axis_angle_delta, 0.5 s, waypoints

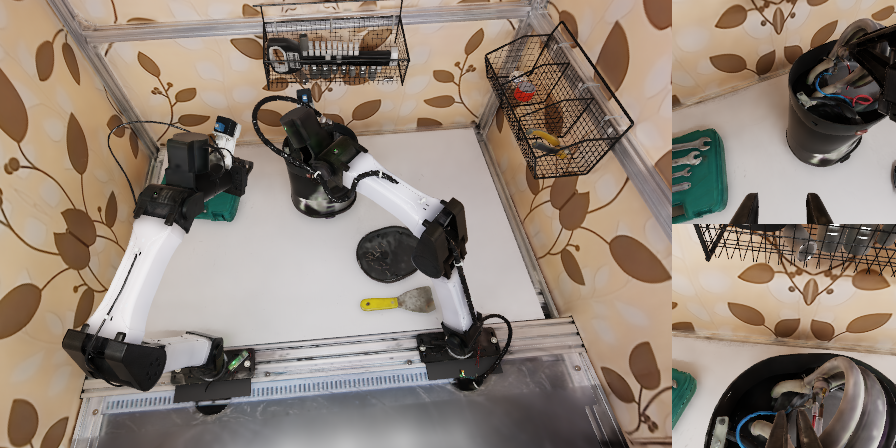R 468 26 310, 89 9 -44, 11 -99 1, 5. L 354 174 336, 76 -35 -55, -42 -91 0, 27. Camera -190 -1 956, 52 -2 -86, -8 -100 -2

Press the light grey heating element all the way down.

right position: -1.4 -5.4 -2.4; rotation: 0.30 -0.55 -0.78 2.4; gripper: 0.6
